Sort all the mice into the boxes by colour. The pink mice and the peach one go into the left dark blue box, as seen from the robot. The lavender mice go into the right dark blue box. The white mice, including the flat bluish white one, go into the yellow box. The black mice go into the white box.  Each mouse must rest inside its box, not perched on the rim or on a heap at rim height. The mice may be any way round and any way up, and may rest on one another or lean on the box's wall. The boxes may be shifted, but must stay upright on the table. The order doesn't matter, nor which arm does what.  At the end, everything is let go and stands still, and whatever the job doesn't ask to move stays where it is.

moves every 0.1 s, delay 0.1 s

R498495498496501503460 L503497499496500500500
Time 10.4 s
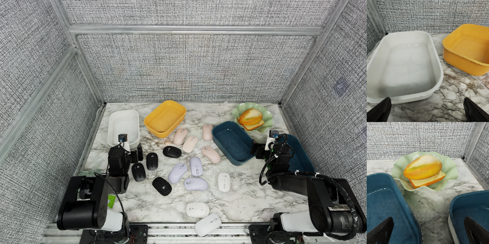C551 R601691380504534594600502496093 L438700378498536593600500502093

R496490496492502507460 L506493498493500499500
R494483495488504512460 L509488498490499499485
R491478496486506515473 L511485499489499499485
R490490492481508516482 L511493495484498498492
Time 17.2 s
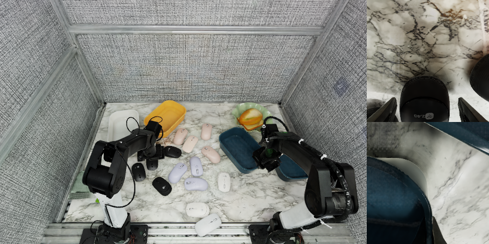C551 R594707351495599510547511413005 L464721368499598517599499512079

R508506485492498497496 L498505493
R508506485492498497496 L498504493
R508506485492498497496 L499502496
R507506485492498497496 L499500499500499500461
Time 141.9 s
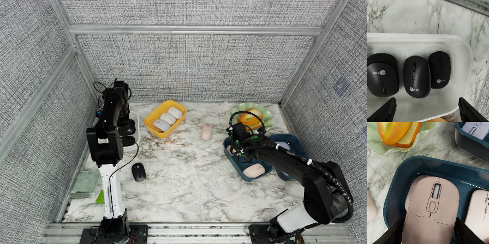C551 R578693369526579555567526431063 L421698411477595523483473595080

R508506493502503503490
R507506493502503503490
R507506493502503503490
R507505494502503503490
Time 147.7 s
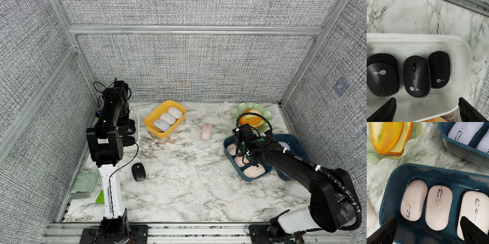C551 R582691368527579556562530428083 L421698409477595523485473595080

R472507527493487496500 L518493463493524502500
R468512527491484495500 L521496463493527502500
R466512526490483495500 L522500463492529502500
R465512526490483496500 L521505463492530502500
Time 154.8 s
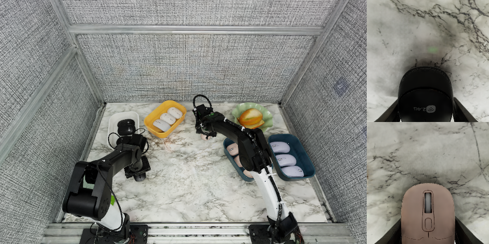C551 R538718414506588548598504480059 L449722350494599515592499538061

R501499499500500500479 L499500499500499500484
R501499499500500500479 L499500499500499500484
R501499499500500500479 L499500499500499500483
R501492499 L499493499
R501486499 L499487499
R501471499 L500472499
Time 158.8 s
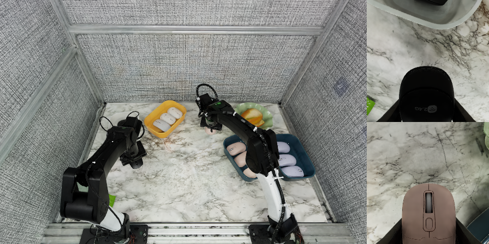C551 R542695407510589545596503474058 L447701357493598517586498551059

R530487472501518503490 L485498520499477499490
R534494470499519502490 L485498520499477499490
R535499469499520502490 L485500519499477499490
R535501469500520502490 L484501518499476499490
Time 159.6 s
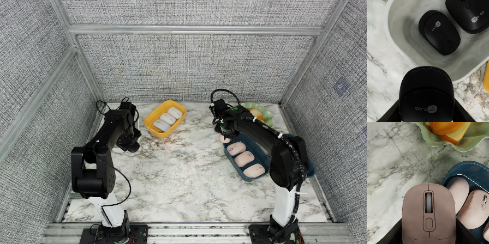C551 R561688387520589542583508445058 L438699375488598516555493583059

R533505470503520501490 L484504518498476499490
R534504469503520501490 L484504517498476499490
R534504470503520501490 L484505517498476499490
R534505469503520501490 L484505516498476499490
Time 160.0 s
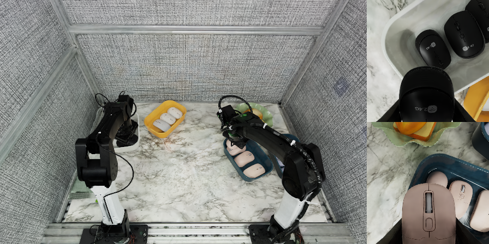C551 R570688377525588540572511432058 L434698384486598516535490593059

R534508468503520500490 L484507516499476500490
R534510467502520500490 L484509515499476500490
R531516470502518499490 L485512513498478500490
R527519475502516499490 L486512511498480499490
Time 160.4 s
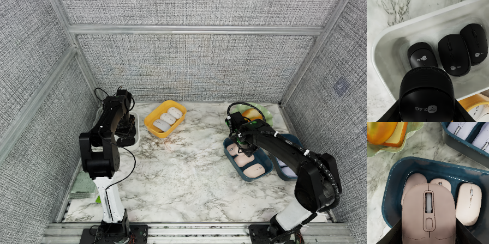C551 R579688368530587539560514421058 L429698392484597516513486598059

R523520479501514499490 L487512508497483500490
R516515487501510499490 L490510501497488500490
R514513489501508499490 L492510500497490500490
R513513490501507499490 L493510499497491500490
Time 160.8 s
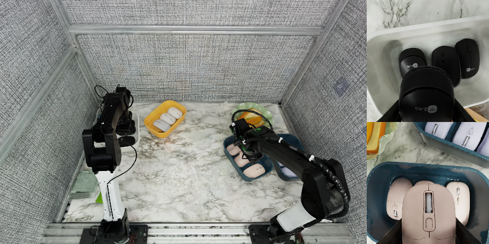C551 R584692362534587537551516415058 L427700397482597515498485599059

R513515488500507498490 L492511501497492500490
R513514489500507498490 L492511500496492500490
R512514489499506498490 L493511499496493500490
R512513489499506498490 L493510499496494500490
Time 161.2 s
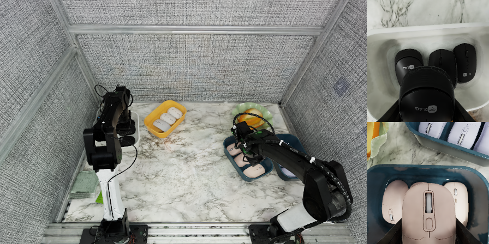C551 R586695360535586537547518414058 L425700399482597514490484598059

R512512489499506498490 L493510498496494501490
R512512489499505498490 L493510498496495501490
R511510491499504498490 L494509496496496501490
R509509492499504498490 L495509494496497500490
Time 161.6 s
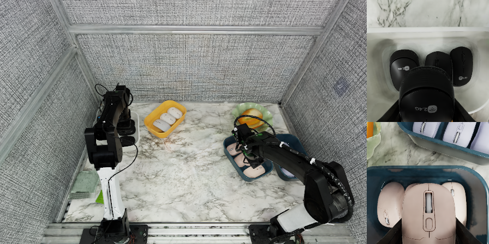C551 R587696359536586536545518412058 L425701401481597514486483597059

R508507493499503498490 L496508493496498500490
R508508493498503497490 L496508493496499500490
R508508492498503497490 L496508493496499500490
R508508492498503497490 L497508494496499500490
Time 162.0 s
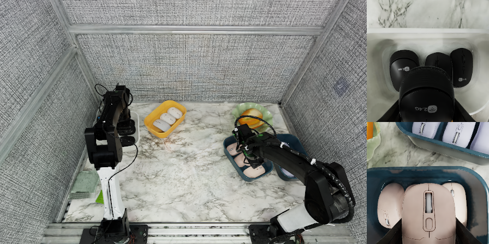C551 R588696359536586537544519412058 L424701401481597514484483597059

R506507493498502498490 L498507494496500500490
R504504496 L499506496
R502501498 L500502498
hold
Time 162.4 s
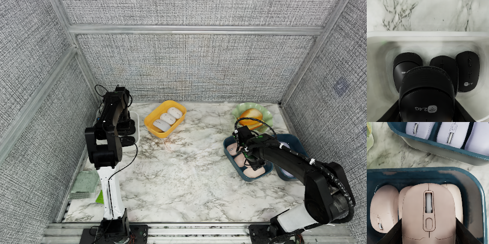C551 R589698357538585535542518411058 L423703399481598510483486598059

hold
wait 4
R501511498 L498509500
R501522498 L496518500
R501529499 L496527500
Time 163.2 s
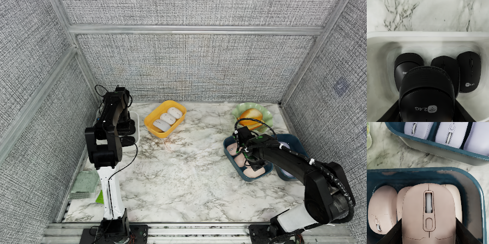C551 R590700356539586534542517411058 L423704399481598509483487598059

R499531504 L497528502
R497522508 L499519505
R496514509 L500511506503500501490
R496505509 L500504506503500501490
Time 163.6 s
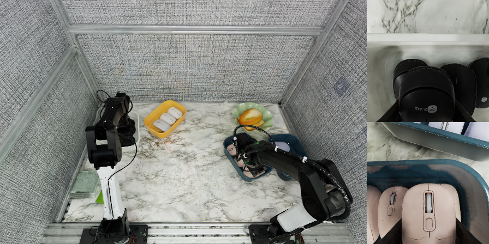C551 R591707355539586533542515411058 L422712397481598507483489598059

R497504507 L501503505
R498504504 L501503503
R498504503 L502503502
R498504502 L501503501
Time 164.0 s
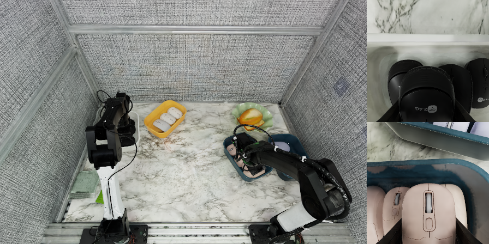C551 R590708356539585535542517411058 L422712399480598509483487598059

R499503501 L501502500
R499501501499500500514 L501500500500500500514
R499499501499500500507 L501499500500500500512
R499494501500500500506 L500495500500500500510
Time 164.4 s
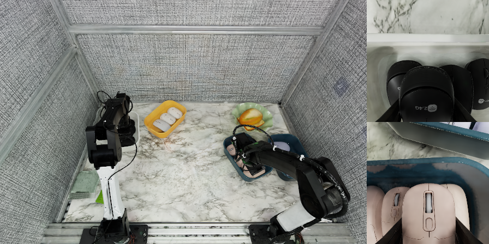C551 R590709356539585535542517411063 L422712399480597510483487598066

R499489501 L500491500
R499477501 L500480500
R499467501 L500469501
R499459500500500501511 L500461501501500499511
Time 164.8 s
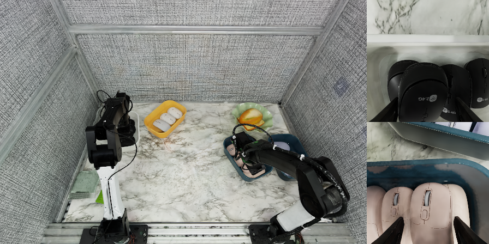C551 R590707357539585534542517411065 L422710399480597510483487598070

R500455498500500501511 L500460498500500499511
R502453495499499500522 L503458488498500499517
R503452492498499499517 L505456478497500499512
R503455491498499499509 L507458466496500499506
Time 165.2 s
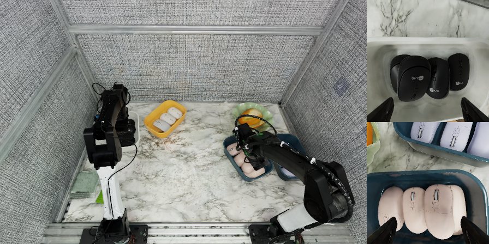C551 R589694359538585536542519411088 L422699401479597513483484597089

R504459491 L507454460
R504469490497499499500 L506454463
R504476490497499499500 L506461468
R504484491 L505475479
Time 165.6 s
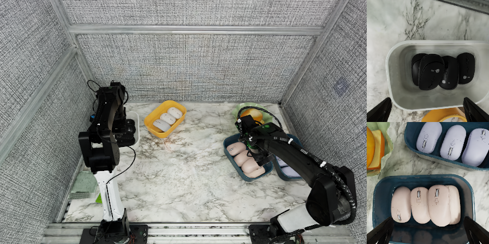C551 R589683359538585536541519411092 L422689391480597510483487598092

R503489492 L505487486
R502491494 L504491492
R501491496 L504490493
R501491497 L504488494
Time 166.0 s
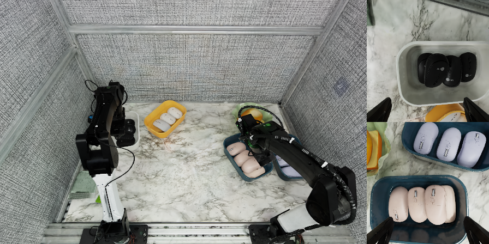C551 R589682358539586534542516411092 L423688388480598509483487598092

R501490498 L504488494
R500491498 L504489495
R500494499 L502491496
R500498499 L501495498
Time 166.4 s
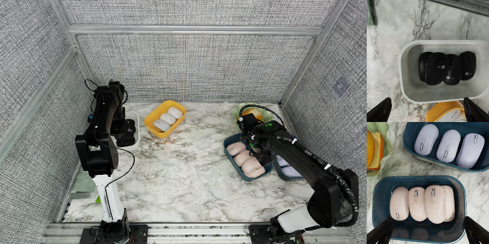C551 R590680357538586535542518411092 L424685387480597510483487598092

hold
L500502500
L500502501
L500502501
L500502501
L500502501
L500502501
L500502501
L500502501
hold
hold
L500502501
L500502501
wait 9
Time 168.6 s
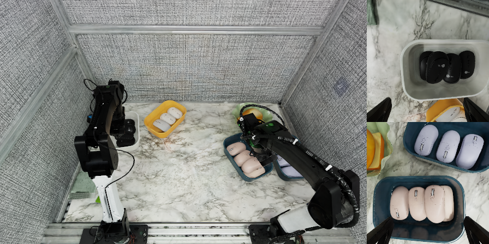C551 R590680357538586535542517411092 L424684387480597510483486598092

hold
hold
hold
hold
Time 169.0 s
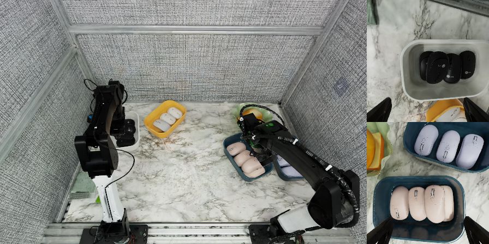C551 R590680357538586535542517411092 L424685387480598510483487598092

done
